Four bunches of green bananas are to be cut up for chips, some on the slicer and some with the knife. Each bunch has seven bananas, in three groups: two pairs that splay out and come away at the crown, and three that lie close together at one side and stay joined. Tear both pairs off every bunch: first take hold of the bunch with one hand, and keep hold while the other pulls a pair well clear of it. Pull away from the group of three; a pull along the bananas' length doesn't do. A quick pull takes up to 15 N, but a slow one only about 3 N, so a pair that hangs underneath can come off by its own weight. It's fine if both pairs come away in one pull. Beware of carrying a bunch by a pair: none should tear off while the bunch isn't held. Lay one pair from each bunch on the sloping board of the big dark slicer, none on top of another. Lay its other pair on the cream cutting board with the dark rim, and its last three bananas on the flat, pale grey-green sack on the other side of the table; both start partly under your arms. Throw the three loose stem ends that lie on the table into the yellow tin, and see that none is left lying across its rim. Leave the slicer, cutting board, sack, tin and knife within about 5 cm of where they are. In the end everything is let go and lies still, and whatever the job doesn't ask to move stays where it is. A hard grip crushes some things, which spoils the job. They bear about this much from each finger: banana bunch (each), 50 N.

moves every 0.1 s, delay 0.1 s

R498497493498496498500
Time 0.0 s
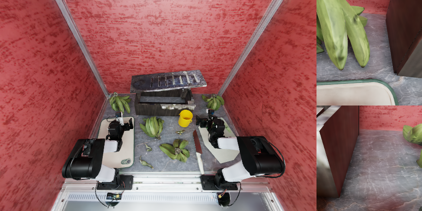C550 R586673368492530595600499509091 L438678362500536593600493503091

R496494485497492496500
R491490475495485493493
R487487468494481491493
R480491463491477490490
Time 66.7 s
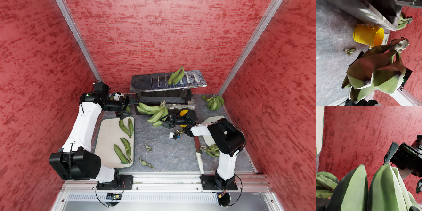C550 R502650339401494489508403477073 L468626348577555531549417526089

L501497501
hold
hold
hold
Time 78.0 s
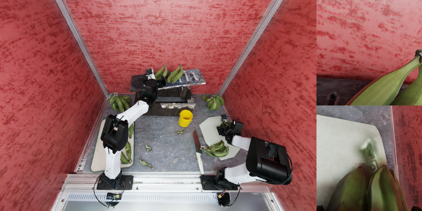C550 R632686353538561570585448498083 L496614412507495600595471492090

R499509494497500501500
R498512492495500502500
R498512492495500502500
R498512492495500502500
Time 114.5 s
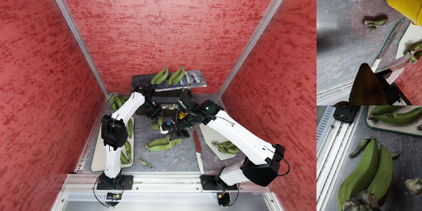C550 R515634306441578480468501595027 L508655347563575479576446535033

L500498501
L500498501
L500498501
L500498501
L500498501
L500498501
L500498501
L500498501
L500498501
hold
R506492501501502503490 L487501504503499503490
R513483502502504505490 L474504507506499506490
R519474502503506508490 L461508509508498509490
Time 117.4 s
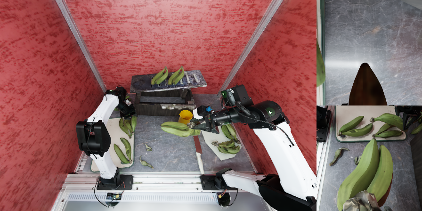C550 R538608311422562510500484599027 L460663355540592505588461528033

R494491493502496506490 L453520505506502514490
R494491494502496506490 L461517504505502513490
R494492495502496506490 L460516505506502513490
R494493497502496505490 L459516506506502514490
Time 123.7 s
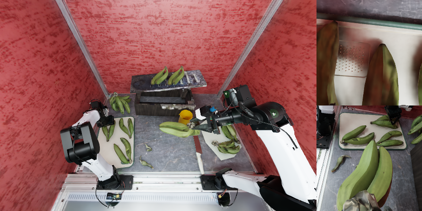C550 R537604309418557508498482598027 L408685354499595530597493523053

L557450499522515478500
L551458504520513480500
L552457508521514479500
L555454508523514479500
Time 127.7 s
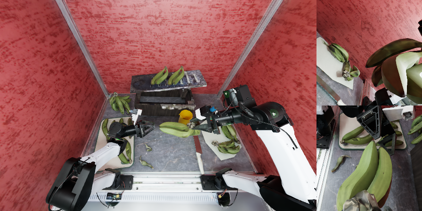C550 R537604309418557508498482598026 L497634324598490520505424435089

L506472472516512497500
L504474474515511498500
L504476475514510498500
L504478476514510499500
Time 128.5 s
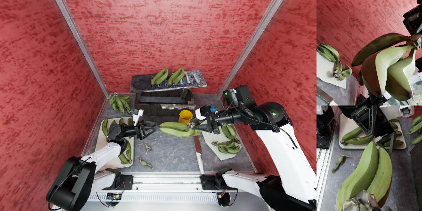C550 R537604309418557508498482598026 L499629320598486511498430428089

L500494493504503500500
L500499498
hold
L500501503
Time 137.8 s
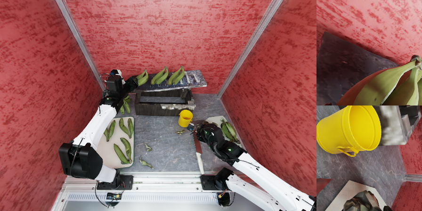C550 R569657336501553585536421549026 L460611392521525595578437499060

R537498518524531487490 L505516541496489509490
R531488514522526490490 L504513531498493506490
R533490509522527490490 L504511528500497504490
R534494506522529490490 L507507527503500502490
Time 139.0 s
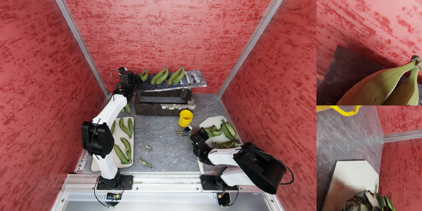C550 R580679342541527587532406514026 L460620410503531595582445515060

R516497495507512495490 L509505508501504501522
R516501494505511494490 L507506504500503501516
R517502493504511493490 L506503500499503500500
R517500493503511493490 L505500498
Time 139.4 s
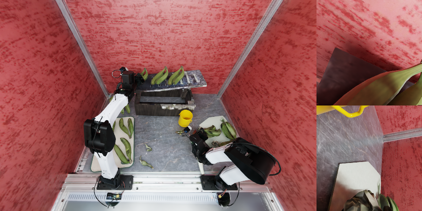C550 R580681343542525587534407510026 L460621413503530595583446514081

R516503492502510493490 L505500498
R515506492501509493490 L505500498
R515508492500508493490 L504500498
R515507492499508493490 L504500498
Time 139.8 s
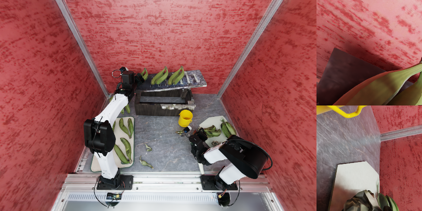C550 R580681343544522587534406506026 L461621413504530595583446514081

R515507491499507494490 L504500499
R515507491498507494540 L503500499
R515507491498507494540 L502500499
R515507491497507493526
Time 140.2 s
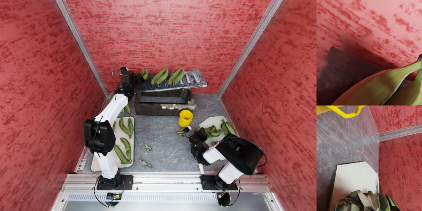C550 R580681343544520588534406505052 L461621412505530595583445513081

R514506492497507494500
R514505492497507494500
R513503493498506495500
R511503493498505495500
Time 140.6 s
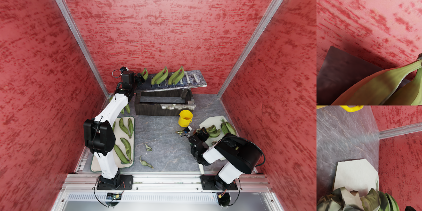C550 R581682342546520587532405505066 L462621412506530595583445513081

R508502495498504496500
R504501498499502498500
hold
hold
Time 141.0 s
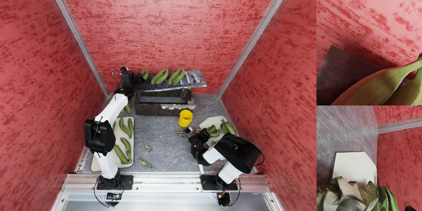C550 R583683341549520585529405506066 L462621412506531595583445513081

hold
R500499496 L494495488
R500500492500502499500 L488491477
R499500490 L480487466499500502500
R497499491 L471481459500500503500
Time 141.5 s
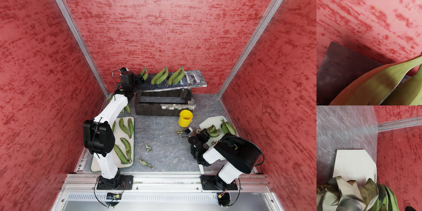C550 R583683340550520584528404506066 L462622411507531595583445512081

R496498493 L466480461500499504500
R495498493 L456494472497500509500
R494498494501498503500 L448512484492502514500
R494498495501498503500 L451527492488503516500
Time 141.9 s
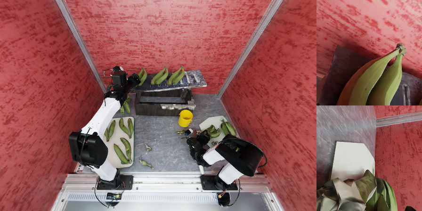C550 R584683337553519582526404505066 L456612400511529595584446507081

R494499493500498503500 L453538495485504517494
R492500492500498503500 L458538497486506517494
R491500492500497503500 L460536499487507517500
R491500491500497503500 L456540501487506517492
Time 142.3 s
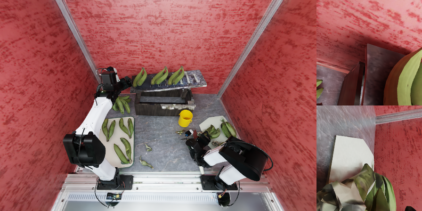C550 R584683335554519582525403506066 L443618398512539591590458506076

R490500491500497503500 L456544501487507518493
R490499490500498503500 L457544500487507517500
R491495492500498503500 L457545500487507518492
R491490493500498503500 L457544499487507518493
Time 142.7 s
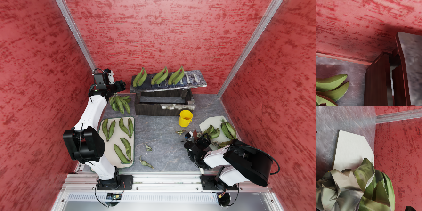C550 R583683331554519582524403506066 L432627399512549586596471503068

R492487494499498503500 L458543499488507517495
R491486494499497503500 L458544498487508517495
R491485493498497503500 L457546498487508517500
R492488493497497503500 L463540497488507515500
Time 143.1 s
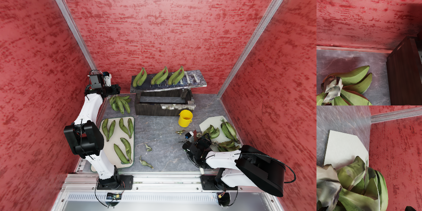C550 R583678329554517582525403504066 L422637400512558580599485496059

R489482494498496506500 L466540496488506515500
R487477494500494508500 L469538496488506514500
R488482495500494508500 L475530496491504511500
R488482497501493509500 L479524494492502508500
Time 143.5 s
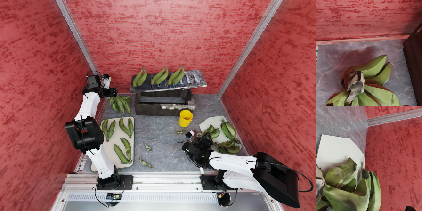C550 R581671327552518584529404503066 L415644401511565575599497489058

R488484498500492510500 L483519492494500505500
R485482500501491511500 L485515493495499503500
R484484500501491511500 L485514494495498502500
R484493501498492507500 L485514494495497502500
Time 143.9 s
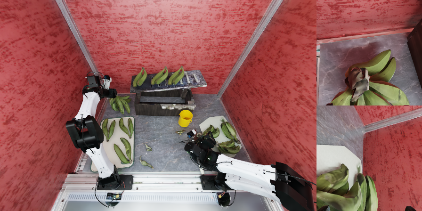C550 R580665326548517586535407498066 L414646401511567574599500486058

R484496502498491507500 L487513495496497502500
R484495502498492507500 L492511497497498501500
R484492502499491509500 L496507498498498501500
R483493502499491510500 L498507498
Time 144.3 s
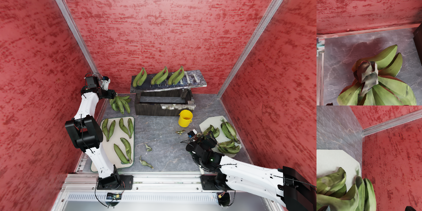C550 R580661326546516588539408497066 L410648400509569572599501487058

R483493502499491510500 L499506499
R482493503499491510500 L500505499
R483495503498491508500 L501504499
R483497503498491507500 L501503499
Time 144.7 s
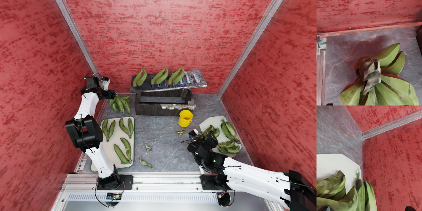C550 R579659326544516589542409495066 L410649400507570571599502488058

R483498503498492507500
R483500504497492507500
R484500504497492507500 L501497501
R484500504497493507500 L501497501
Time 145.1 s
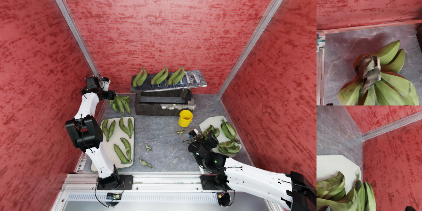C550 R579658325542516589543410496066 L410650399507570571599501488058

R486499503498494506500 L501497501
R489499502499495505500 L500497501
R494502501499497503500 L500497501
R497502501 L500498501
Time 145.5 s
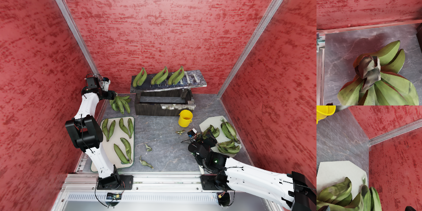C550 R575658326537520591547412500066 L410650399507570571599501488058

L501498501
L500498501
L500498501
L500498501
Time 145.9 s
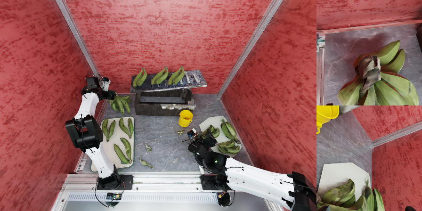C550 R575658326535521591549413501066 L410650399507570571599501488058

L500498501
R502501499 L500498501
R502501499
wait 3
L501507511
L502515523502501500500
L502524531
L503531534502501499500
L505527529
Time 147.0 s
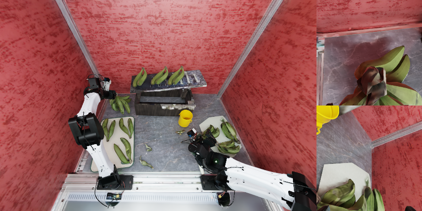C550 R575658326535521591549413501066 L409654404507569572599501489058

L504519526
L502506518503500500493
L500498511503500501493
L500497505501500500486
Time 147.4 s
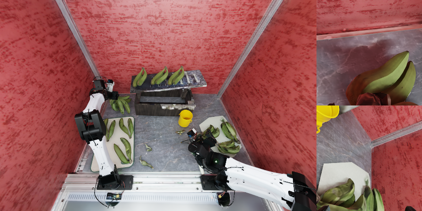C550 R575658326536521591548412501066 L411663411509569571599500488053

L500497504501500500486
L500498503501500500486
L500501502500500500486
L500502502500500500486
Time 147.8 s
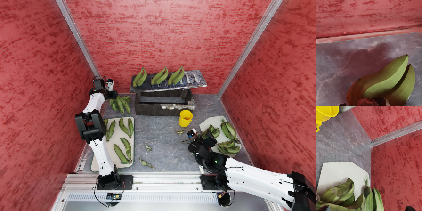C550 R575658326536520591548412501066 L411662412509568572599500487033

L498502501500500501486
L499501501500500501486
L499501501500500501486
L499501501500500501486
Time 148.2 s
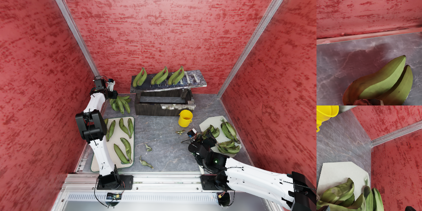C550 R575658326536520591548412501066 L412662412510568572599500487025

L499501500500500501493
L499501500500500501493
L499495500500500500493
L499489500
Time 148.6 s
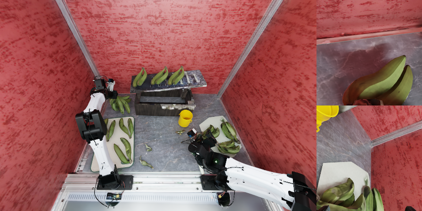C550 R575658326536520591548412501066 L412662412510568572599500487025

L499479500
L499468499
L500458497
L500449496
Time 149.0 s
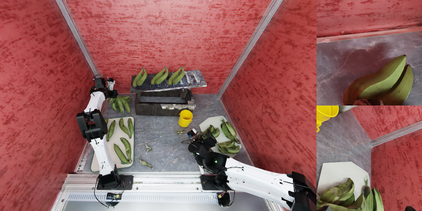C550 R575658326536520591548412501066 L411662413510571570599499487025

L501449496505500501490
L503450497507501500490
L504449500510501500490
L504449502511502500490
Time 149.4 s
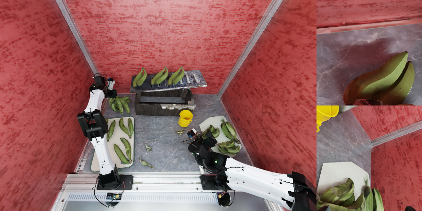C550 R575658326536520591548412501066 L411662412509576565599499488025

L504449504512502500490
L504449505513502500490
L503450506513502500490
L503451508514502501490
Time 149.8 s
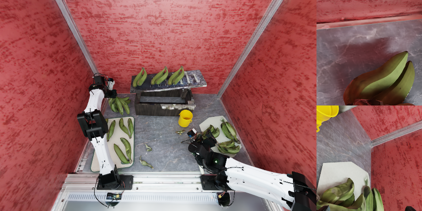C550 R575658326536520591548412501066 L411662410509577563599498489025

L503453507514502501490
L503460505512502500490
L502467503509501500490
L501476502507500501490
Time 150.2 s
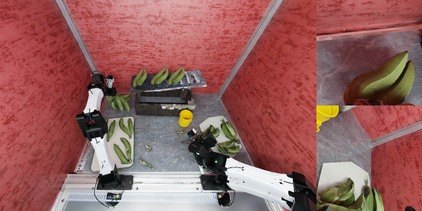C550 R575658326536520591548412501066 L411655412510573568599499487025

L499487502504500501490
L498497503
L498504502
L498507501
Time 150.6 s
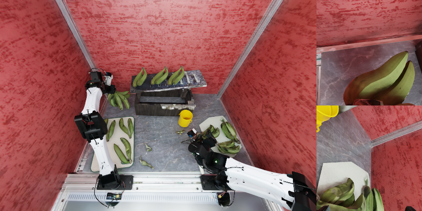C550 R575658326536520591548412501066 L412649412510569572599500486025

L498507501
L498507501
L498507501
L498507501
L499506501
L499506501
L499506501
R494498501500498504500 L499498490498501500490
R489495502500495508500 L498490479497502500490
R484493502501493512500 L499483467496503500490
R479491503500491516500 L500476455495504499490
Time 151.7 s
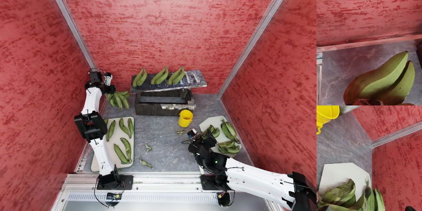C550 R575658326535521591549413501066 L411649412510569572599500486025

R476490504500491517500 L504469450495505499490
R474488505500490518500 L509465447496507499490
R472486505500490519500 L512468447496508498490
R472486504501489520500 L515476445495508498490
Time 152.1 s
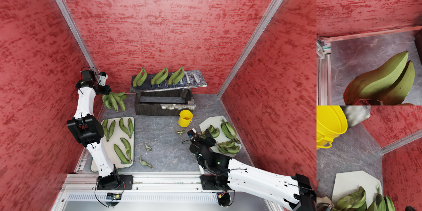C550 R571657326527524593559419504066 L407641402509571570599501486025

R476487504501491516500 L514491456493507497490
R476486504501491517500 L515497456492507496490
R474485504500491518500 L516498455491507496490
R471482503501490520500 L517497449491507496490
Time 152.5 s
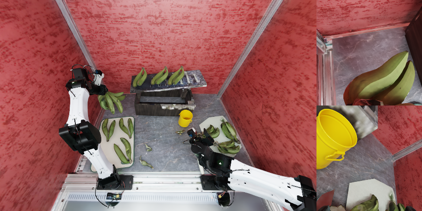C550 R565656327516527595569428509066 L408631390511570570598502482025

R476483503501491517500 L517498456492506496490
R476483502501491517500 L523494455493507495490
R475482502501491518500 L529493456494508494490
R472480502501490520500 L534495452493509493490
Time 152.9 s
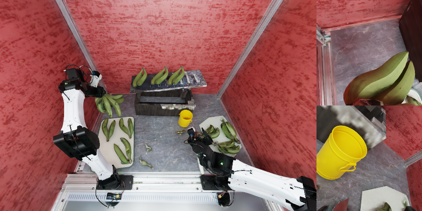C550 R561654327507529596577437513066 L410625380513572569598502480025

R476482502501491517500 L529502460492507493490
R475481502501491517500 L535504463492507492490
R473479501501490518500 L541505468492507491490
R471477501501489521500 L547507467491508491490
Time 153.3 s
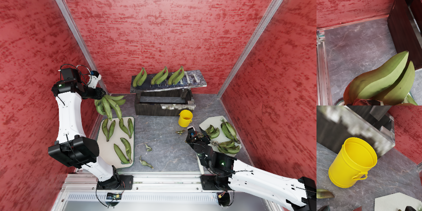C550 R556652327498530596583447518066 L415619371516571569597501477025

R475479501502491517500 L541509473491507491490
R475478501502490518500 L545509475491506490490
R474477500502490519500 L546509477492505489490
R471475500502489521500 L551510478491505489490
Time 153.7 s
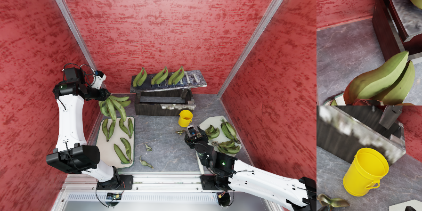C550 R552650327488529595587458524066 L426616366521570568596498472025

R476477500502491517500 L540511482491504491490
R475476500502490518500 L540509484492503491490
R474474499501489519500 L540510485492503491490
R471472499502488521500 L545510485491502491490
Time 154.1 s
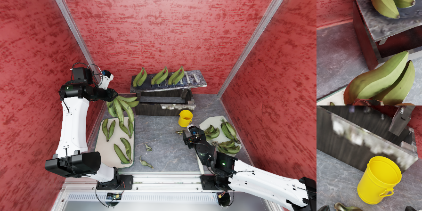C550 R548648326481527594590467528066 L438613363528569567594493467025

R476474499502490517500 L535511488492502493490
R476473499502490518500 L537510490492502493490
R475473499502490519500 L536509491493501493490
R473471499502489521500 L541508492493501493490
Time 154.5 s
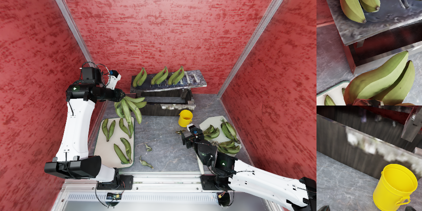C550 R542645326470525592592481535066 L451611360535568564592487464025

R476473499502491517500 L532508493494501495490
R476473499502490517500 L535505493495501494490
R476472498502489518500 L535503495496500494490
R474470498502488520500 L540501496497500494490
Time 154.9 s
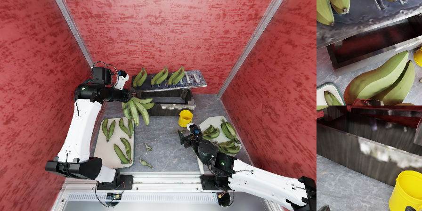C550 R538643325461521590591493541066 L462611359540568561590482461025

R479473499502490517500 L531501497497499495490
R478473499502490518500 L534499497497500494490
R478472499502490518500 L532498498498499494490
R477472498502489519500 L533497500499499494490
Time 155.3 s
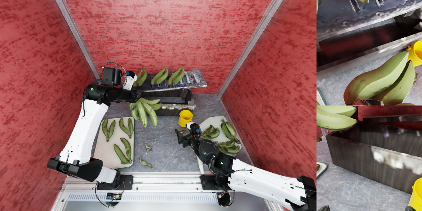C550 R534640325454517587589503546066 L473610357544568559589479459025

R481475499503491516500 L526498503499498495490
R483474499503491515500 L524498504499499495490
R484477499503491514500 L520499505499498496490
R485479499502492513500 L520500507499498497490
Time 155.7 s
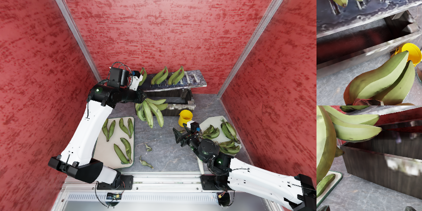C550 R529636324447510584584516551066 L482608355547566559587475458025

R486481498502492512500 L518502508499498497490
R487482498502493511500 L518504509499499497490
R489483498502493509500 L516507510498499498490
R488484499502493510500 L512508512
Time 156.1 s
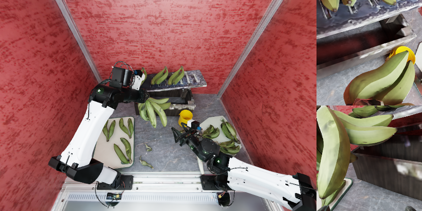C550 R527634324443506582581523554066 L486606354548564559587474458025

R487484499502492511500 L510509512
R486484499502492512500 L508509512
R489485498503492510500 L507509511
R491487498503494507500 L508509511
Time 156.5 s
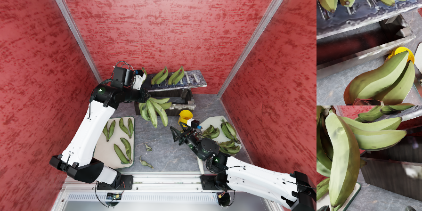C550 R524632324440502580576530557066 L486606354548564560587473458025

R494489498503495505500 L508508511
R494492498502496503500 L507507510
R495493498502496502500 L505504507
R495494499502496502500 L502500503
